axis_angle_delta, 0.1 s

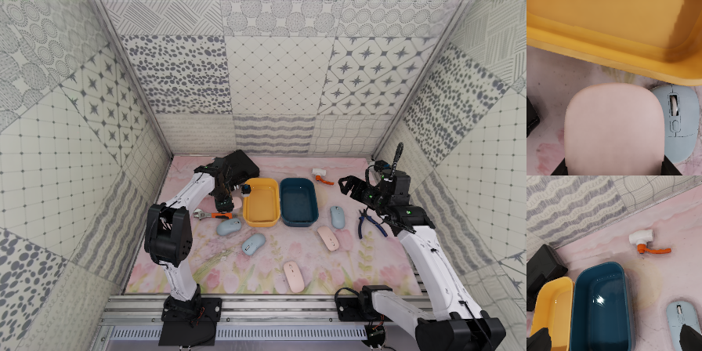R 340 -257 273, 81 22 -55, -8 -88 -47, 93. L 370 206 100, 14 -15 -98, -96 -26 -10, 56. Camera -109 63 883, 63 -1 -78, 0 -100 1

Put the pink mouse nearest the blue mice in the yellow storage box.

right position: 0.0 0.0 0.0
left position: 2.8 -2.9 1.0; rotation: 0.39 -0.51 -0.77 3.9; gripper: 5.1
